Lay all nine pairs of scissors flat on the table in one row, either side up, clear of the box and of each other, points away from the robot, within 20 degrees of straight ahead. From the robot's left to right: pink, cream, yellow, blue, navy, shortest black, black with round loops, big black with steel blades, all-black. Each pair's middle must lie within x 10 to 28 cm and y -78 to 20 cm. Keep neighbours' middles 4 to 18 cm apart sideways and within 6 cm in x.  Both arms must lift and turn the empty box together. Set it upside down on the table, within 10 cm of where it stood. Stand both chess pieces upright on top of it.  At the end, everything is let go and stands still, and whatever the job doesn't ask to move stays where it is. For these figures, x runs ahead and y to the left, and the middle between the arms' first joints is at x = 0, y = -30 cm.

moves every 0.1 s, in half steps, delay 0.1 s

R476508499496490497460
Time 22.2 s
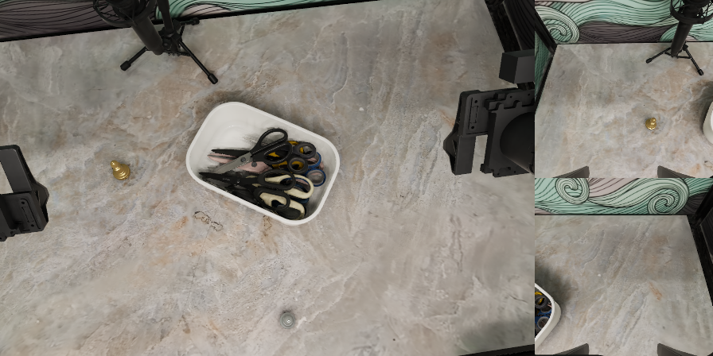C571 R571635315489569571599501513074 L421633294488567573599502514074

R452516498495480495460
R430524499491470493466
R423534500487466492488
R423538500485466490506
R422540498483466490500
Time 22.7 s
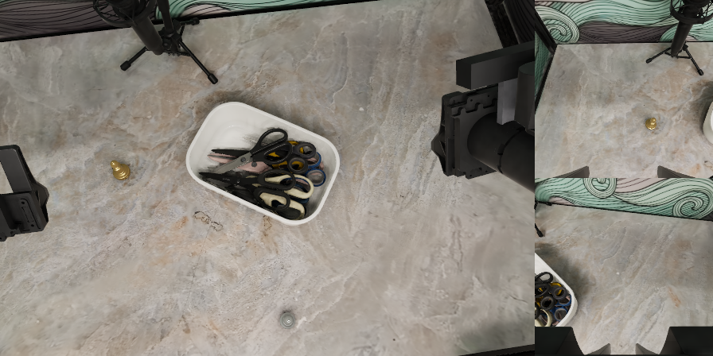C571 R560637315481571567596499528026 L421633294488567573599502514074

R420538495483464490500
R420540493483462490500
R418540493483462492500
R418540491483462492500
R416540491483462492500
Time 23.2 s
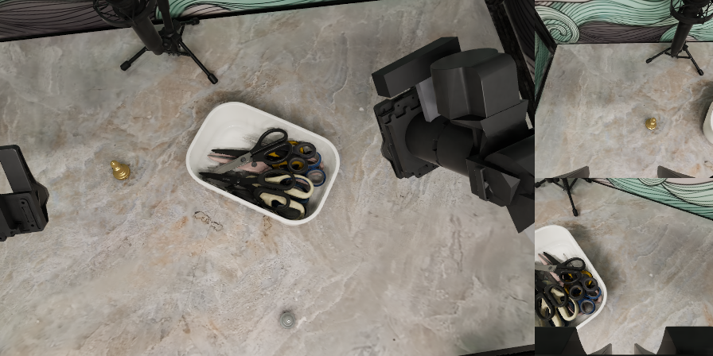C571 R543642315471578556587497550024 L421633294488567573599502514074

R416542491483460492500
R416542491483460492500
R419542489483460490500
R419542489483460490500
R417542489483460492500
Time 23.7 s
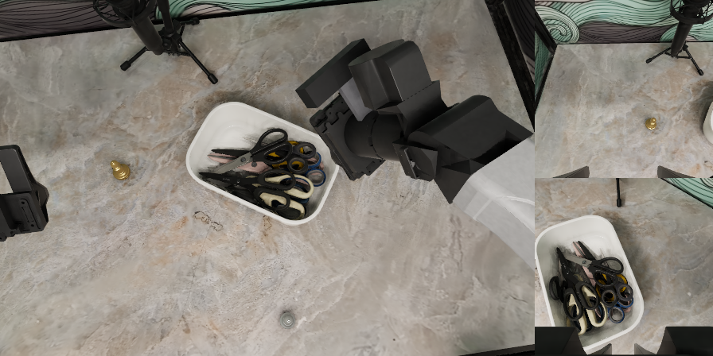C571 R526648314463583541572497569024 L421633294488567573599502514074

R419544489483460492500
R419544487483460492500
R417546487483460490500
R417546487483460492500
R443538488487470494500
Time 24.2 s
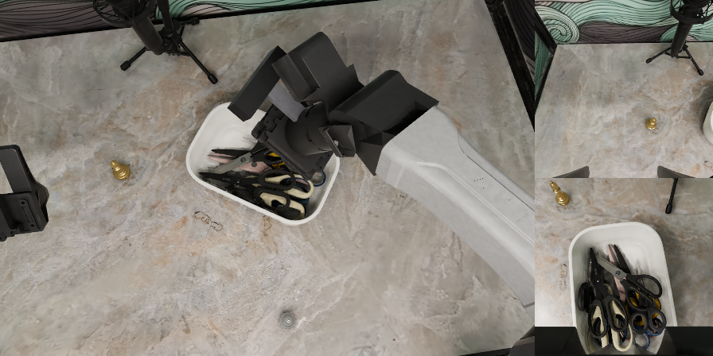C571 R509653314460588525553500585024 L421633294488567573599502514074

R453536490487472494500
R457534490487474492500
R450534493489474494500
R461538487489480494500
R470536486489482494500
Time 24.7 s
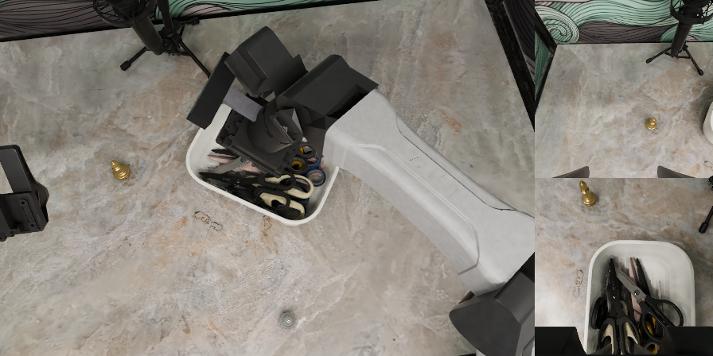C571 R499656314459590515539503592024 L421633294488567573599502514074

R475532489491484495500
R475532491491486495500
R478534487489486494500
R480536487489488494500
R480536487489488494500
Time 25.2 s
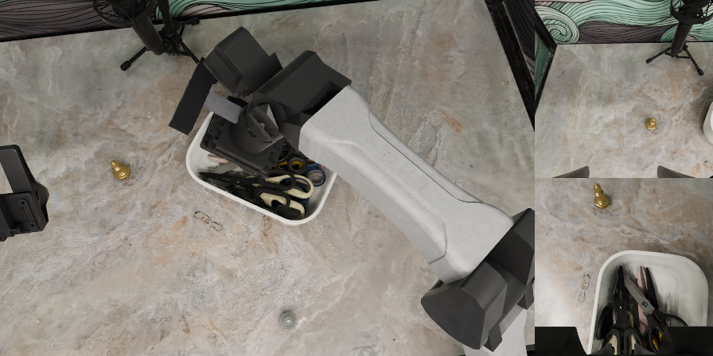C571 R494657314459591510532504595024 L421633294488567573599502514074

R480534487489488494500
R481532487491490495500
R487532488491492495500
R496530487491494495500
R498530488491494495500
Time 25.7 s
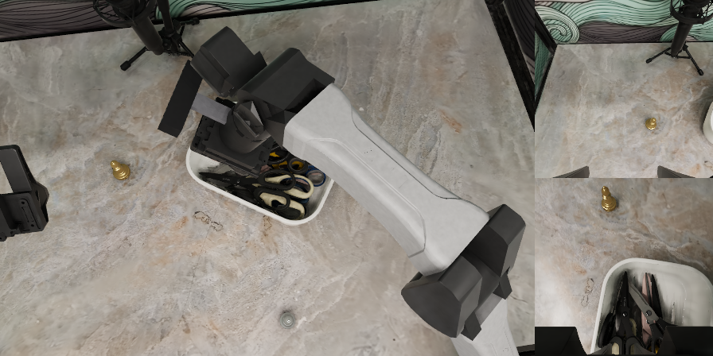C571 R491658314459591507528505596024 L421633294488567573599502514074

R498530488491496495500
R498530488491496495500
R499528490493496495500
R499516492
R501506496
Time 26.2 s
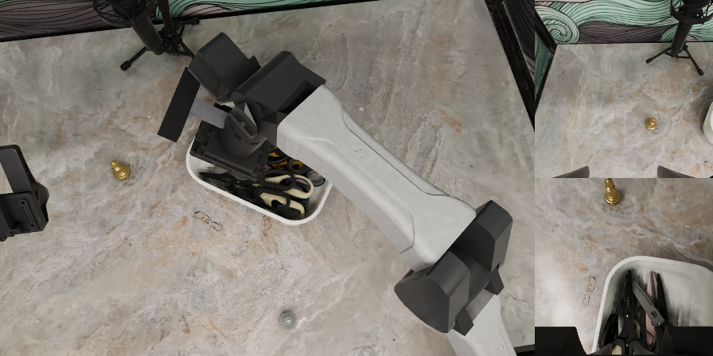C571 R491661313461592504527508596024 L421633294488567573599502514074

hold
hold
hold
R496522503498500498500
R491542509497500496500
R486558512495498495500
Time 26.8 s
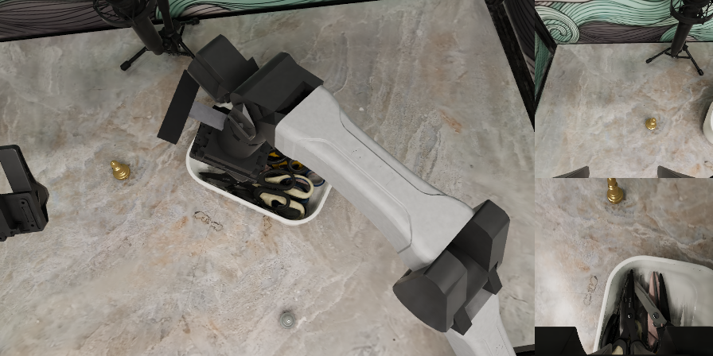C571 R491662312462592502526509596024 L421633294488567573599502514074

R484558514495498495500
R484536514
R489524511
R493516505
R496520503502500502500
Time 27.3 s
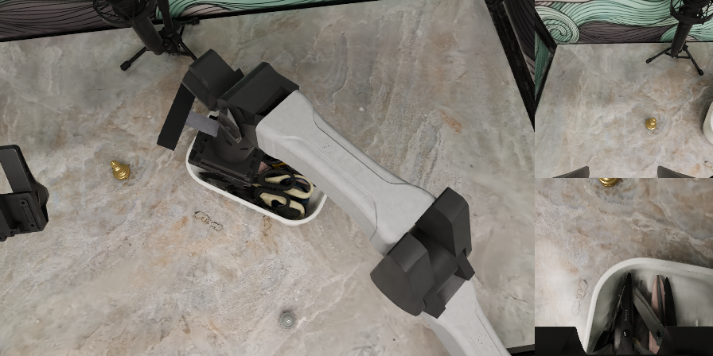C571 R489673314465594498526511596024 L421633294488567573599502514074

R504518497
R500512500
R500514500
R500514500
R500506500
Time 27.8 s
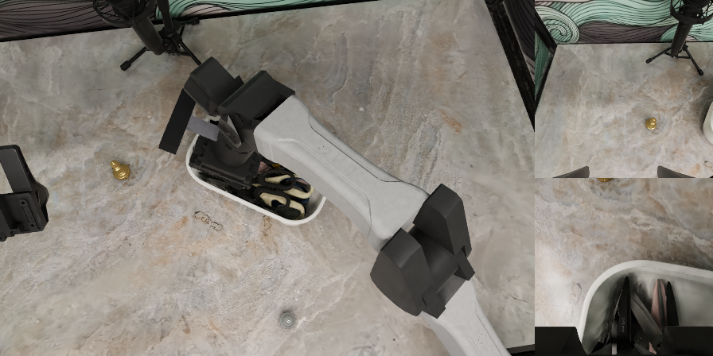C571 R489678314465594498526511596024 L421633294488567573599502514074

R498504502
R496506503
R496506503
R497504504
R496504503
R496504503
R496504503
R496504503
R498506502
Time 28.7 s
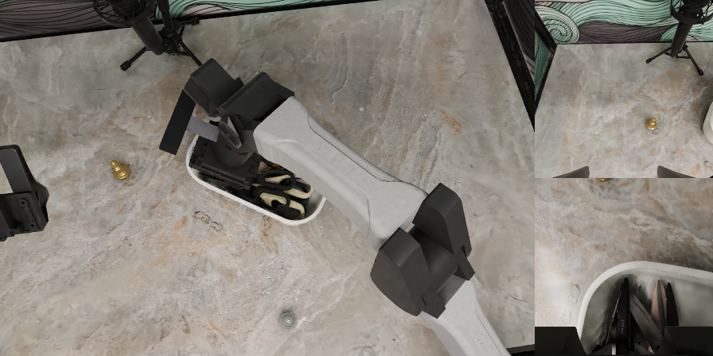C571 R488678314465594498525511596024 L421633294488567573599502514074

R500506500
R502506498
R503506496
R503506496
R502504498
R502504498
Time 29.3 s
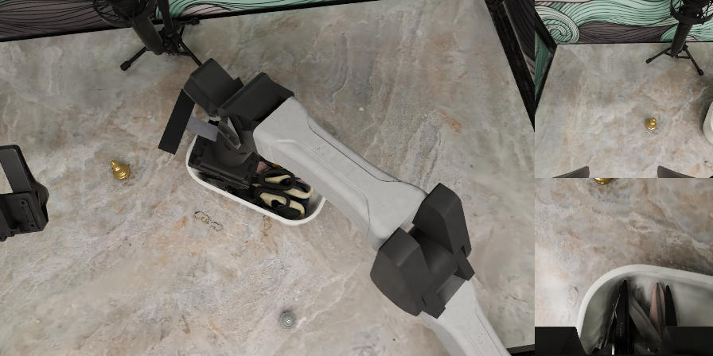C571 R488679315464593499525511596024 L421633294488567573599502514074

hold
hold
hold
R502500500498500500476
R502500500500500500476
R502500500500500500487
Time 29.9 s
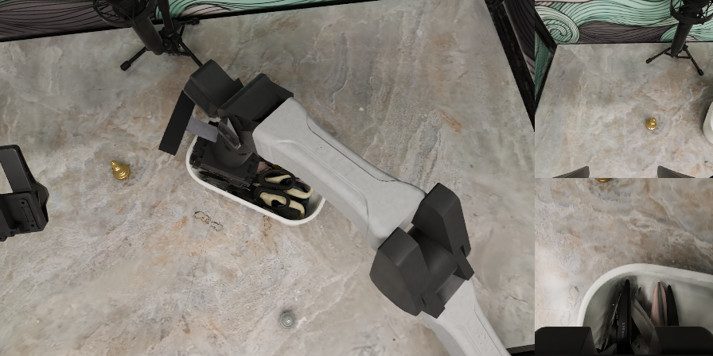C571 R488679314464593498525511596013 L421633294488567573599502514074

R502498500500500498488
R502498500500500498488
R501482506502500500490
R498466512504500503490
R494436517511502510490
R489410525516502516490
R491376521521504523490
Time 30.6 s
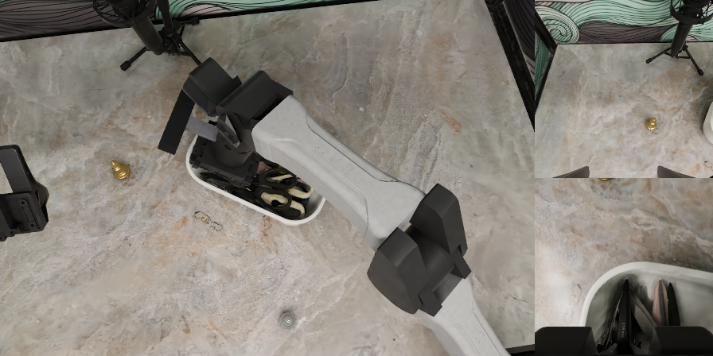C571 R488678314465594497525512596013 L421633294488567573599502514074

R489338521528506530490
R491352519527506528490
R517368508523512525490
R547400498515518520490
R577432486508524513490
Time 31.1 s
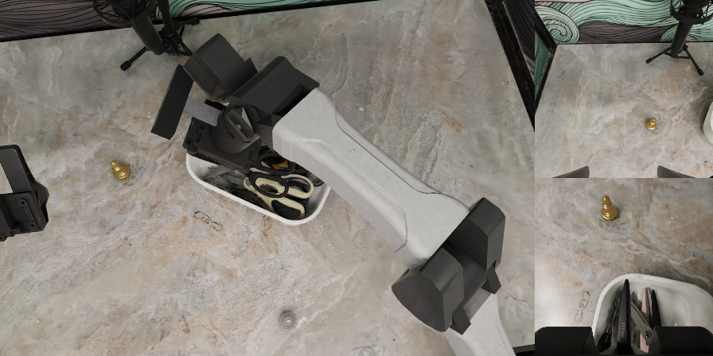C571 R487662315455589508526505597013 L421633294488567573599502514074

R588444489507528511490
R590450488505530511490
R586454487505530509490
R586456487505530509490
R586458489507530509490
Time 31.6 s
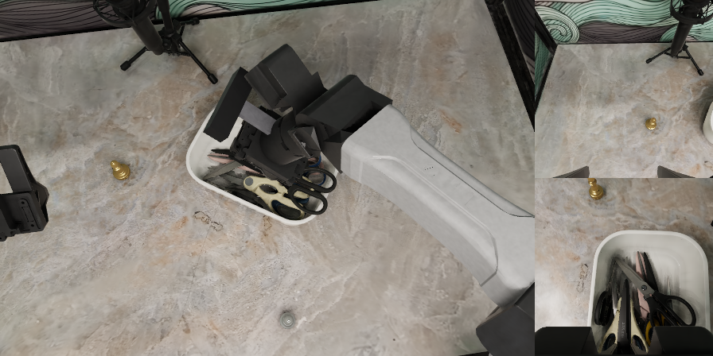C571 R504660311454588513539507592013 L421633294488567573599502514074

R586458489509530507490
R588460489509530507490
R586462489509528507490
R588464489507528507490
R586468489507528507490
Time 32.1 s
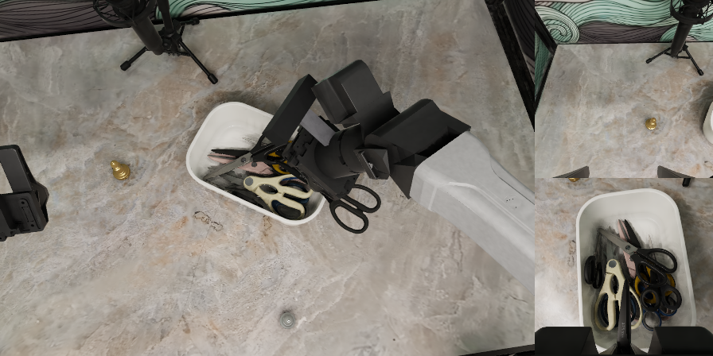C571 R521659306456588519553508584013 L421633294488567573599502514074

R584468489509528507490
R584470487509528507490
R584470487507528507490
R582474487507528507490
R581478484507526507490
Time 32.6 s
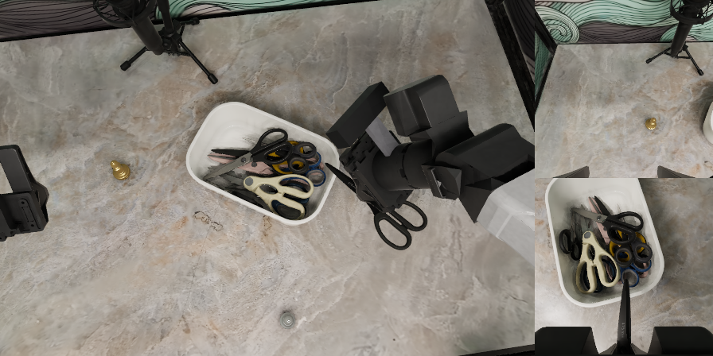C571 R539658302459587526567509574013 L421633294488567573599502514074

R579482480507524507490
R579486480507524507490
R577492480505522507490
R575496480505520507490
R575500480505518507490
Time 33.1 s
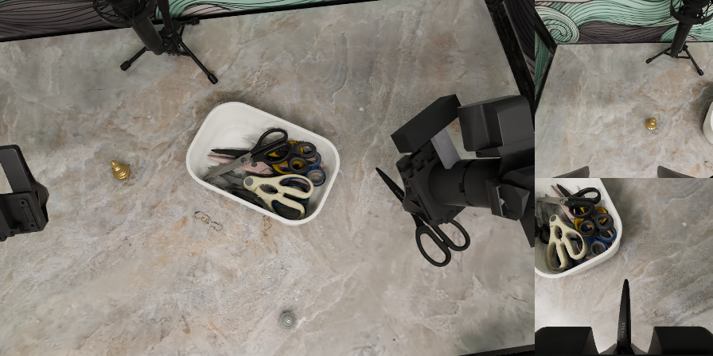C571 R556659298463587533579511560013 L421633294488567573599502514074

R574504477507518505490
R574504477507516505490
R571506479507516505490
R573506483510516503490
R571508481508516503490
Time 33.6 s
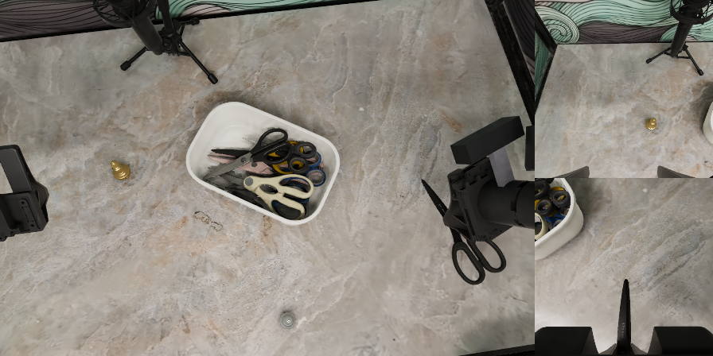C571 R573664294467587536587514547013 L421633294488567573599502514074

R573506483510514503490
R573506483510514503490
R573508483510514501490
R571508483510514501490
R571510483508514501490
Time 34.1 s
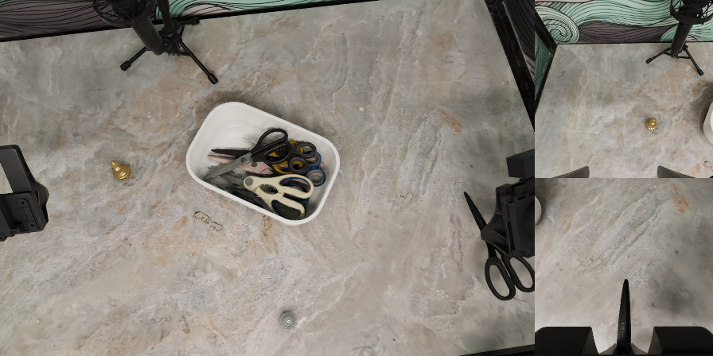C571 R589669289471587540593516532013 L421633294488567573599502514074

R573512483508514499490
R573516483506512501490
R571518483506512501490
R549510492506506499490
R541510495508504497490
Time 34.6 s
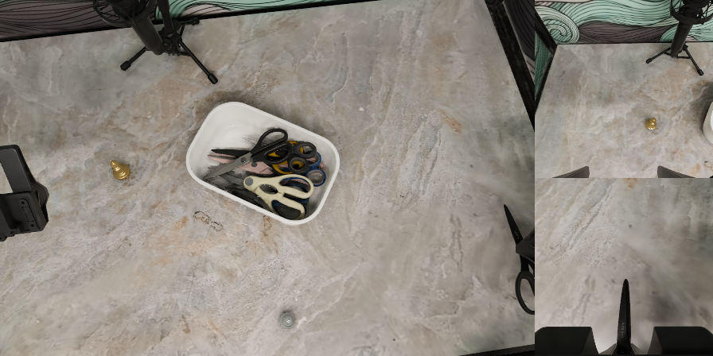C571 R604674284475586544596518519013 L421633294488567573599502514074

R537510497508506497490
R539512493506508499490
R531510494504506499490
R522512499504504499490
R514512502504502497490
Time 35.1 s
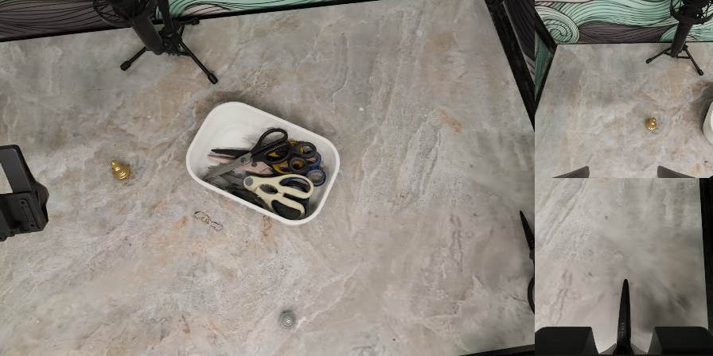C571 R611677283477586545597518515013 L421633294488567573599502514074

R508512499
R508510499
R510510499
R510512499
R508508499
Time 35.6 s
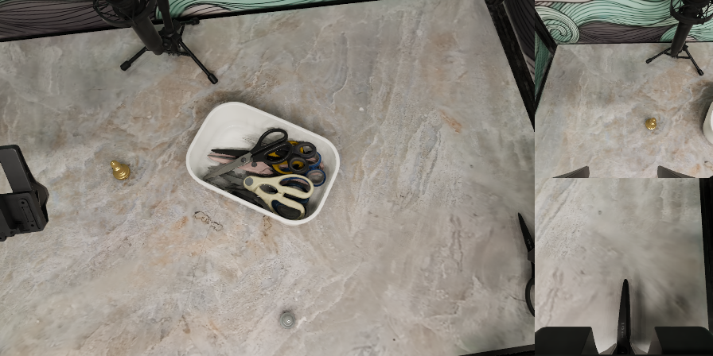C571 R612681283477586546597518515013 L421633294488567573599502514074

R508500501
R508496503506502499490
R510494503506502499490
R508494503506502499490
R508494503
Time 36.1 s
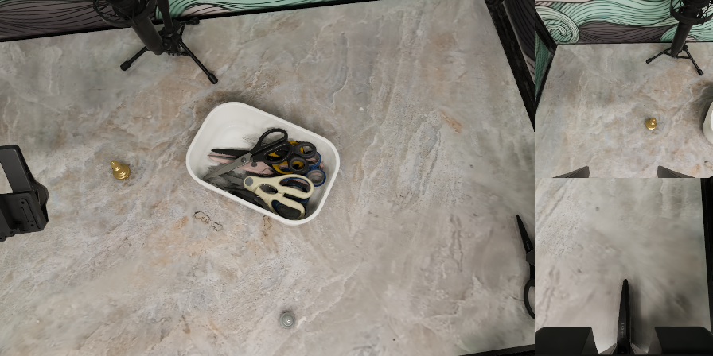C571 R612682282477586546597519515013 L421633294488567573599502514074

R506494503
R504494503
R502494502
R502494500
R502494500
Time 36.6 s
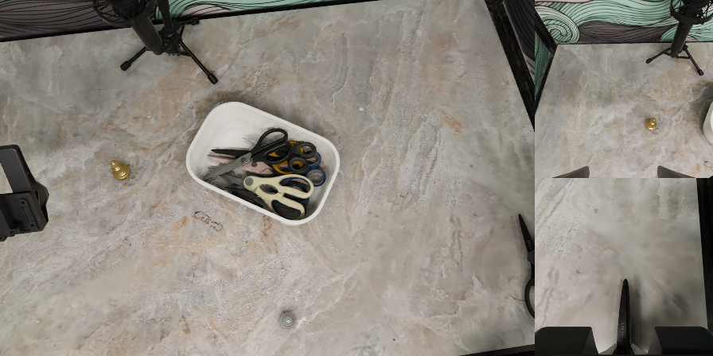C571 R612682283477585547597519515013 L421633294488567573599502514074

R502496500
hold
hold
hold
R504504503500504498490
R507510505500506500490
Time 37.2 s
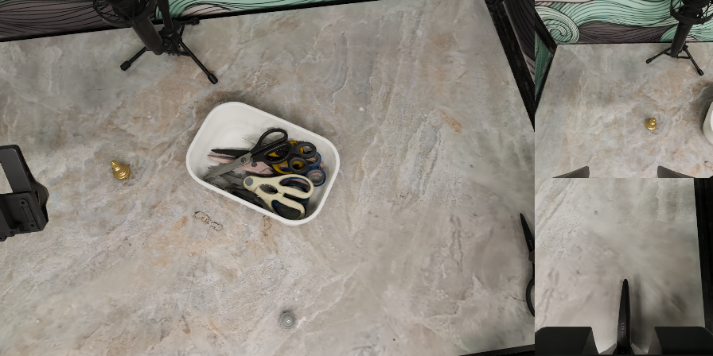C571 R613682283478585548597518515013 L421633294488567573599502514074

R506510503498506500538
R500510500496506501538
R497510496494504503533
R497508496494504503511
R499496496494504503500
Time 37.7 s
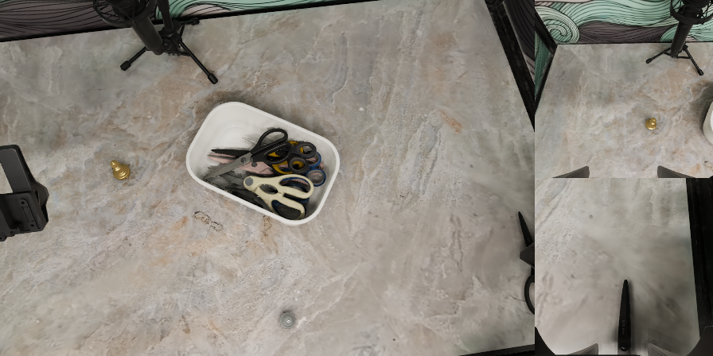C571 R614682284479584550598516514052 L421633294488567573599502514074

R499484496494504503500
R500460498
R509434507
R507408523505498493500
R496398530507494491500
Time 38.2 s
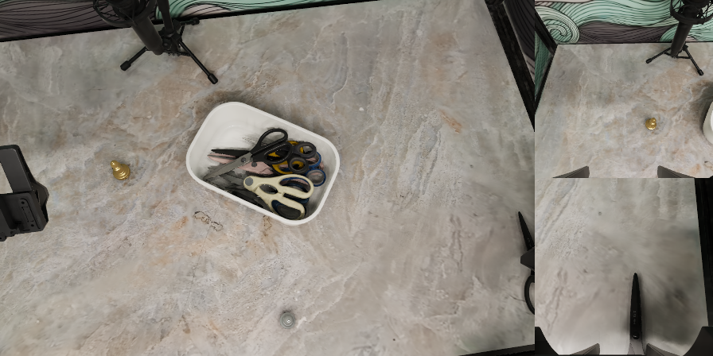C571 R612677282476585546597521512051 L421633294488567573599502514074

R469420534508484489500
R449446536508476489500
R431468531503472492500
R428476527503470492500
R428476527503470490500
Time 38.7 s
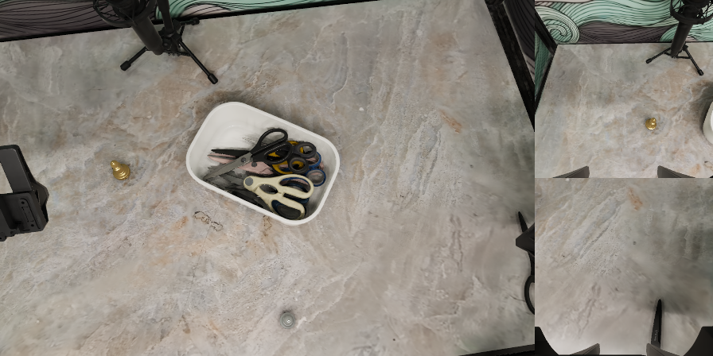C571 R601666288472584547594516529051 L421633294488567573599502514074

R428478527503470490500
R428480529505472491500
R429480531505472491500
R429476533508472489485
R429474535510472489485
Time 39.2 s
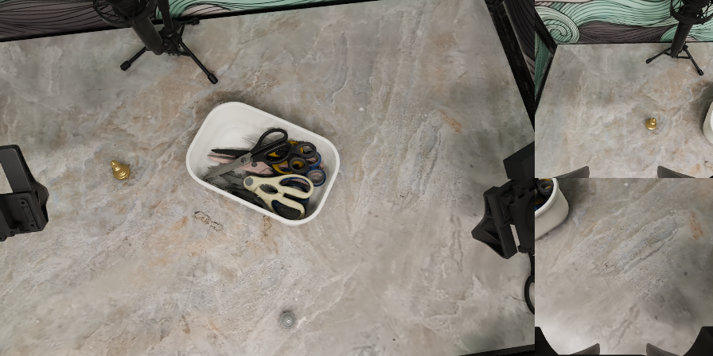C571 R583664292463584540584513553045 L421633294488567573599502514074

R430472539510472489500
R430474539509472491500
R428478541507470491500
R426482539507470491500
R426482541508470489500
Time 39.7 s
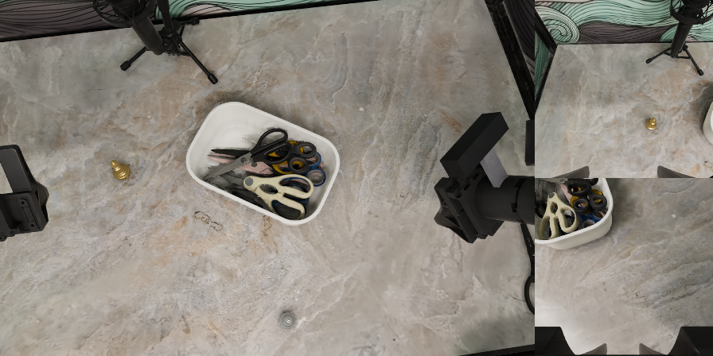C571 R567661297457584534569506572035 L421633294488567573599502514074

R426482541508470489500
R424482542510470489500
R424482542509468491500
R422484542511466491500
R422486542511466489500
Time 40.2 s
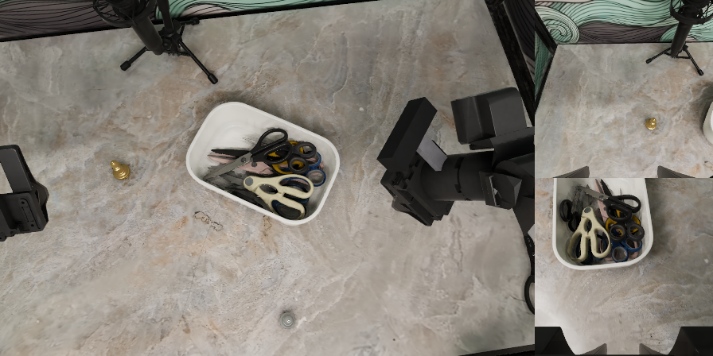C571 R550659302453584526550502586035 L421633294488567573599502514074

R418492540511464489500
R418494540510464489500
R420498538510464489500
R420500538510464489500
R419504536510462489500
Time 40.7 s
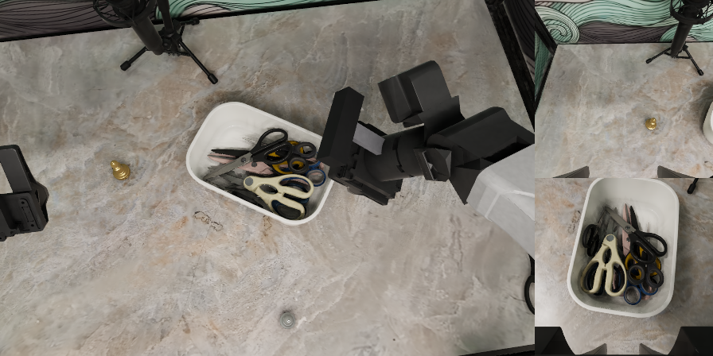C571 R532658308450585518528496596035 L421633294488567573599502514074

R419506536509462491500
R417506535509462491500
R417506533509460491500
R413506533511460491500
R413508533511460491500
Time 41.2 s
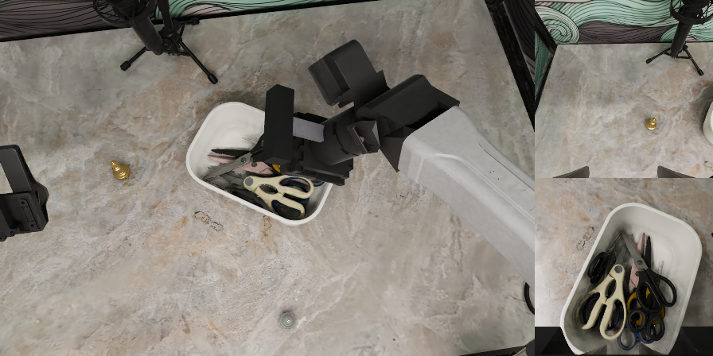C571 R516659314451587508504492600035 L421633294488567573599502514074

R438506524509470493500
R446508523509474495500
R449508519507476495500
R445508521507474495500
R456512512505478495500
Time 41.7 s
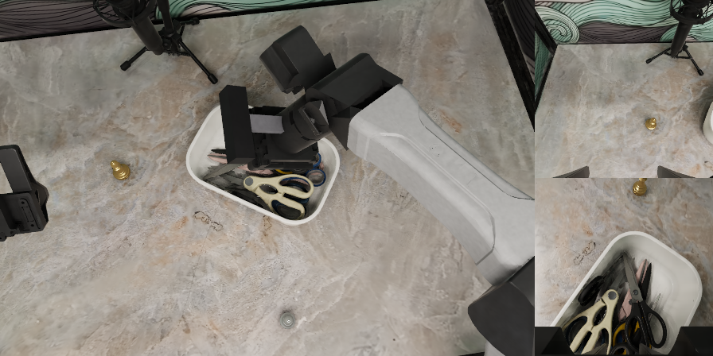C571 R504659318452587503486489598035 L421633294488567573599502514074

R460512511505482495500
R466508510503484496500
R466508512503486496500
R469510508503486496500
R469512506503486496500
